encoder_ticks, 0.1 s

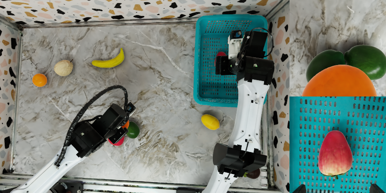R joints -11 145 142 -70 -4 -12, 546 -397 89, 29 2 -96, 4 -100 -1, 75. L joints -42 115 96 -63 0 3, 307 25 102, 10 -11 -99, -71 -71 1, 60. Camera 361 -167 854, 7 12 -99, 1 -99 -12
1921,3699,3664,1247,1999,1908,75,1566,3353,3139,1330,2053,2079,60

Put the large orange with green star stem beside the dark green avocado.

1922,3693,3658,1248,1998,1908,76,1566,3353,3139,1330,2053,2079,50
